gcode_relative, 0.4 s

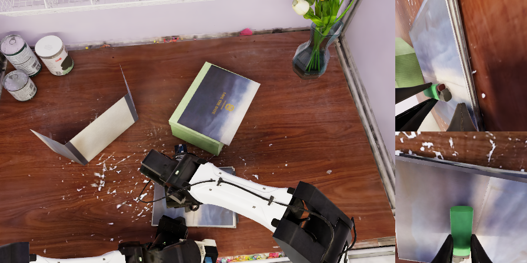R 226 38 42, 13 3 -99, 15 -99 -1, 23. L 163 54 29, 67 -25 -70, -66 24 -71, 0. Camera 9 -6 874, 43 2 -90, 1 -100 -2

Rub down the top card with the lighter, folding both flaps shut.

T1 G91 G1 X0.3 Y-24.5 Z-0.7 A-1.2 B0.3 C0.1 S0.0
T2 G91 G1 X-0.2 Y0.5 Z-0.3
